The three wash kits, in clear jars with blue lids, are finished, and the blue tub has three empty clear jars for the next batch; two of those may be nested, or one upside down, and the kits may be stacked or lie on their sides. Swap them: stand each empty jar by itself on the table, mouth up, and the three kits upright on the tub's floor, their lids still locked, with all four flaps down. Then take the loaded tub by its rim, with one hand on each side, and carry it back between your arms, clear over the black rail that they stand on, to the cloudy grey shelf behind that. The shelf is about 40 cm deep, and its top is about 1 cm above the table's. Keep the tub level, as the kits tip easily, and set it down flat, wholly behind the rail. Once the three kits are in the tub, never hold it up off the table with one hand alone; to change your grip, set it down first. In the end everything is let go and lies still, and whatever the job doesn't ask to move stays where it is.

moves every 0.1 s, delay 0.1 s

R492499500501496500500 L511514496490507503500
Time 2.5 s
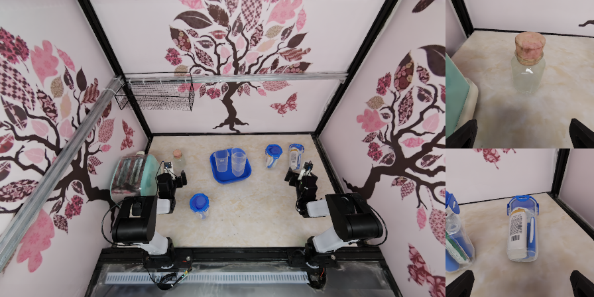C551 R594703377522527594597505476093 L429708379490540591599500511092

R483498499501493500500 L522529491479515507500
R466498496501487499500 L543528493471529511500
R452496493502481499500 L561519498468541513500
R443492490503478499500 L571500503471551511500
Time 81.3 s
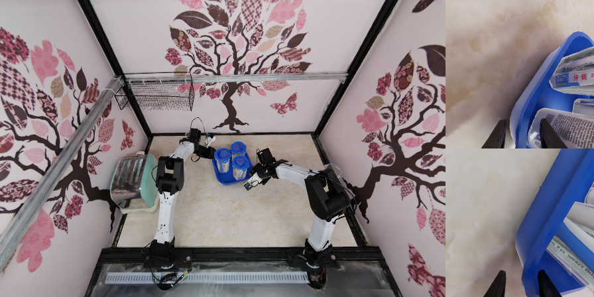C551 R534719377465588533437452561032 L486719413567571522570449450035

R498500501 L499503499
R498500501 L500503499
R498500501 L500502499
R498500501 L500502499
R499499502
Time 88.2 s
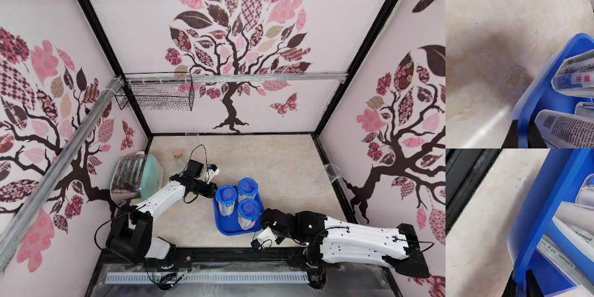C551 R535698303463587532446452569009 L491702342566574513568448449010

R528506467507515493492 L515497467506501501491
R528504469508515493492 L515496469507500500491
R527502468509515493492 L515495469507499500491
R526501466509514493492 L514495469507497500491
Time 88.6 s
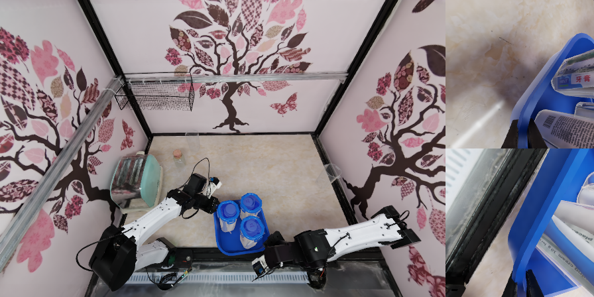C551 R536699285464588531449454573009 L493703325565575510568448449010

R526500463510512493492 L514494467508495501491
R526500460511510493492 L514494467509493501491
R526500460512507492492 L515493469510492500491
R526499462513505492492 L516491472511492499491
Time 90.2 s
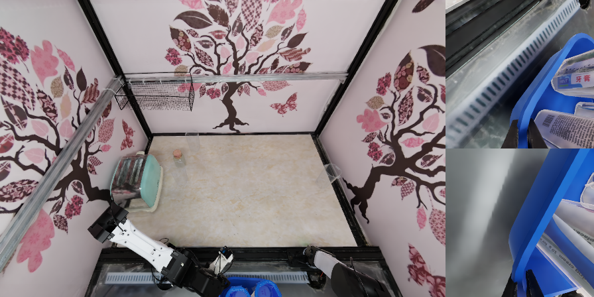C551 R536709211467590529465460585009 L499712257561579495562448441010

R529525523520488488492 L525504513517495485491
R529523526521488488492 L522504516517495487491
R527523528522488489492 L517505515517495490491
R526521529522489489492 L513507516517495492491
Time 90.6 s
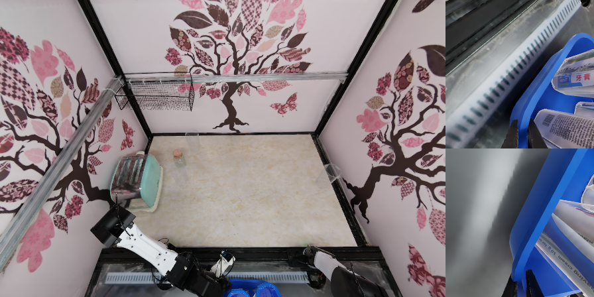C551 R537712210468591528463461584009 L501716257564577496560447440010

R525520529522489489492 L511505515515495493491
R525518529522489489492 L510505515514495494491
R525517528522489490492 L509504514514495494491
R525517528522489490492 L509504514514494494491
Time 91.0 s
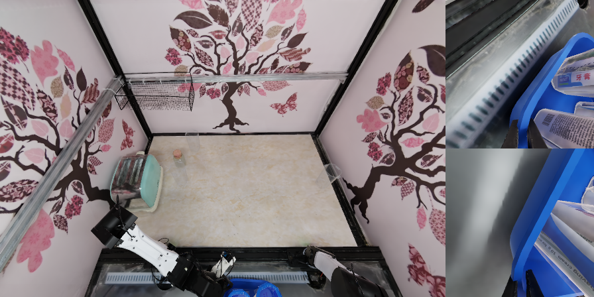C551 R538713210468591528463461584009 L502717257565576497558447438010

R524517528522489490492 L509504514514494494491
R524517529522489490492 L509503514514494494491
R522514528520490490492 L508503515512494495491
R519509528519491491492 L506500515510494496491
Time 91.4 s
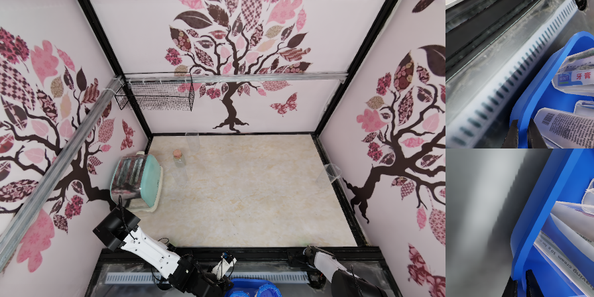C551 R539716211469590530461459582009 L503718257567574500557449436010

R518506526518492491492 L504499514508495497491
R515503526517493492492 L502498513507495497491
R514501525515493492492 L502498512505495498491
R514501524515494492492 L502498512505495498491
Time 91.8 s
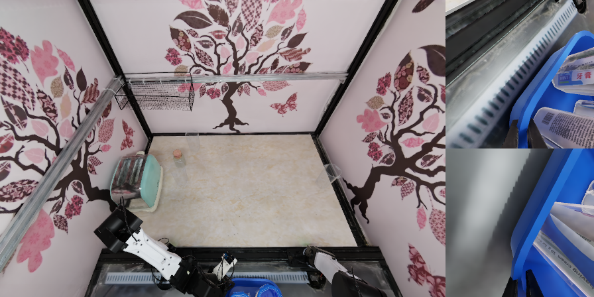C551 R540717211469590532459457581009 L504719258568574503557450435010

R514501524515494492492 L502498511505495498491
R514501524515495492492 L502498511505495498491
R514501524515495492492 L502498511505496498491
R513501523514496493492 L501498510504496498491
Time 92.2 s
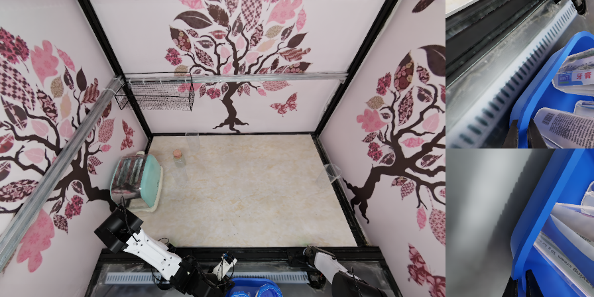C551 R540717212468589533457455579008 L504718258568573504557450435010

R511501521512497493493 L500498508503497499491
R510501519510498494493 L500498506503498499491
R510501517509499494493 L500498504
R509501516508500494493 L500498503
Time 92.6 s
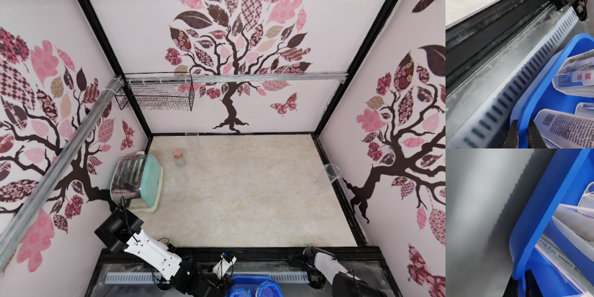C551 R541717214468587537454452575008 L504718260569572508559451435010

R509500514507500495493 L500498502
R508500511505501495493
R507500510504501496493 L501498499
R507501509504501496493 L501498499
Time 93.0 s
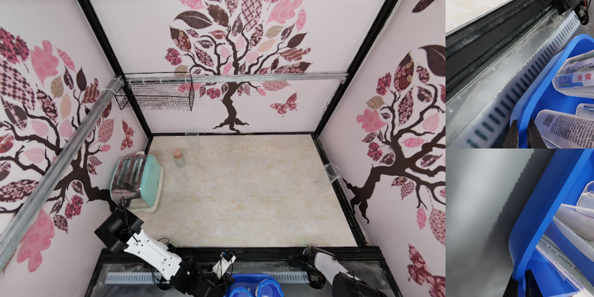C551 R542717215469587539453450573008 L504718261569572510560451436009

R507501509504501496493 L501498499
R507501509504501496493 L501498498
R507500508503502496493 L500498498
R507500508503502496493 L500498498
R506501508503502496493 L501499498
R507500507503502496493 L501499497
R506500506502502496493 L501499497
R506500506502502496493 L501499497
R506500506502502496493 L501499497
R506500506502501496493 L501499497
R506500506502501496493 L501499497
R506500506502501496493 L501499497
R506500506502502496493 L501499497
R506500506502502496493 L501499497
R506500506502501496493 L501499497
R507499506503501496522 L497501500500500502529
R507498507503502496522 L492503503501499503529
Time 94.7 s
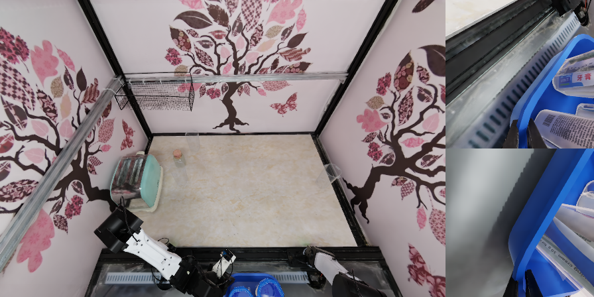C551 R542717216469586540453449572009 L504718261569572510560452436012

R508492507504502497517 L483501506503498506522
R499478494499499503500 L469508510505498511500
R501465485497498503500 L459507511506497514500
R502455477496497504500 L453504512507497515500
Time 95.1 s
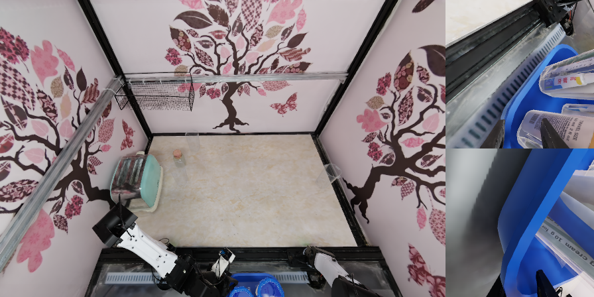C551 R547718222479583551452445569028 L504712261573567511557448437037

R501451466492496506500 L455499509506498513500
R498452461489496508500 L459497508505498512500
R494461465488496508500 L468501505503499510500
R491468470489495508500 L476504502502500509500
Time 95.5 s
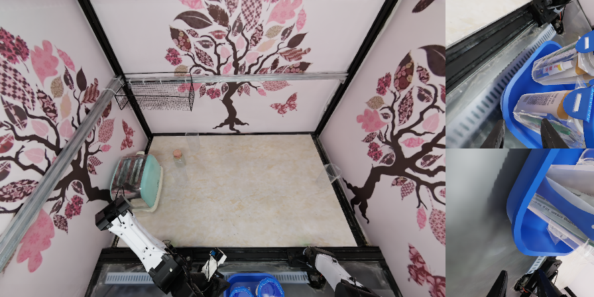C551 R551708215479584550452447570028 L497702259575566508555445437037

R490475479491495507500 L481513504504500509500
R489479483493495507500 L484518506505500510500
R489481486493495506500 L485521508505500511500
R488481486493495506500 L486521508505500511500
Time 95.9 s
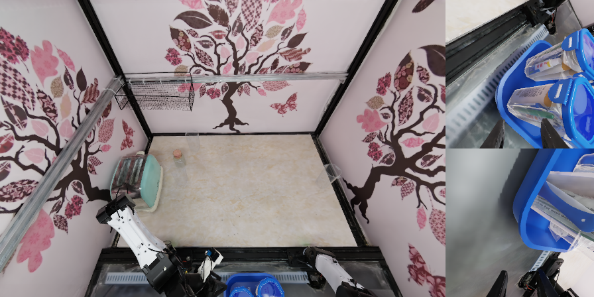C551 R551706212479585548453448571028 L495699257576565506554442439037

R488481486493495506500 L486521508505500511500
R488481486493495507500 L486521507505500511500
R489483489494495506500 L488519506504500510500
R491487494496495505500 L490516504503500508500
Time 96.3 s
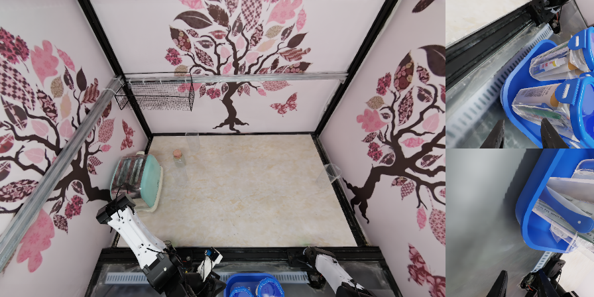C551 R550704210477586545453450573028 L494701258574567508556446437037

R493489497497496504500 L492511502502501506500
R495491497497497503500 L495508501501501503500
R497492497497498502500 L497505501
R499496497497499501500 L498504501
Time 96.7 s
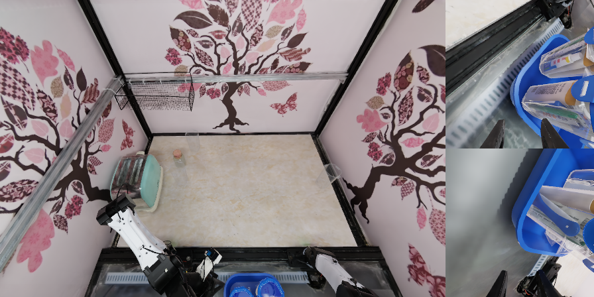C551 R549702210473586544452449571028 L492703259570571510559450436037

R500500497 L499503501
R500502498
R500503498
R500503498
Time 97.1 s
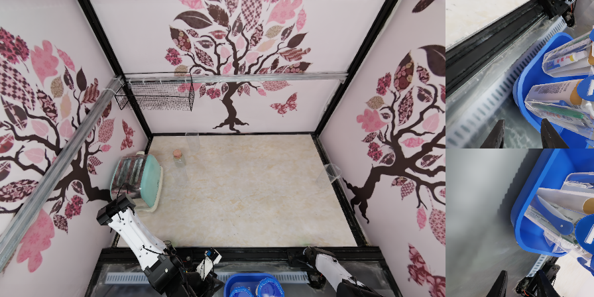C551 R548701210472586542452449571028 L491704260569571510559451436037

R500503498
R500503498
R500503498
R500502499
R500502499
hold
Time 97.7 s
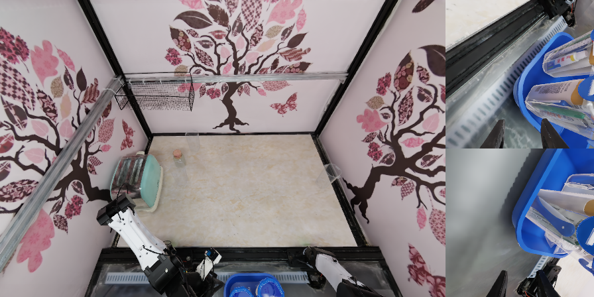C551 R548701209472586541452450572028 L491705260569571510559451436037

hold
hold
hold
hold
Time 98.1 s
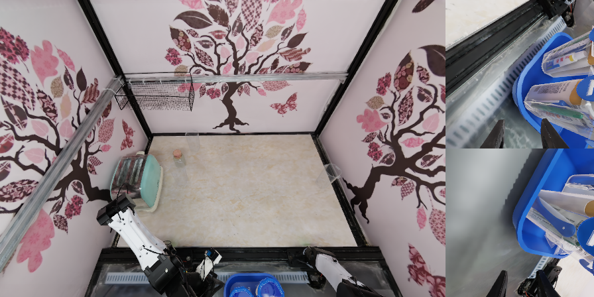C551 R548701209471587541452450572028 L492704259570571510559451436037

hold
hold
hold
hold
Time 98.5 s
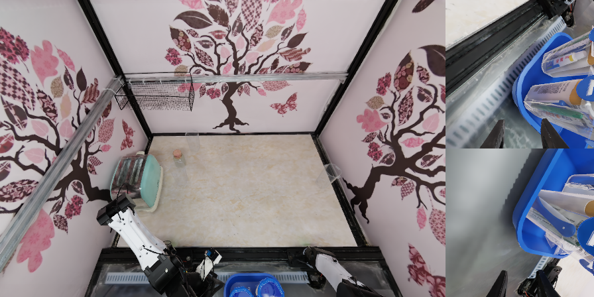C551 R548701209471587541452450572028 L492704259570571510559451436037

hold
hold
hold
hold
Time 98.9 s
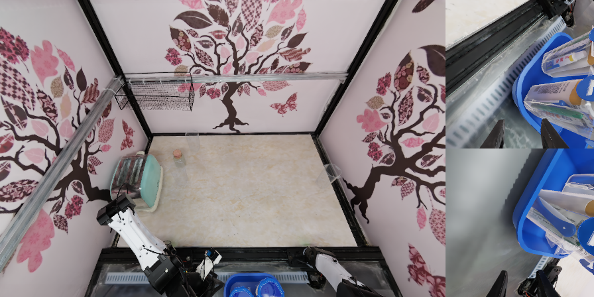C551 R548701209472587541452450572028 L492704259570571510559451436037

done
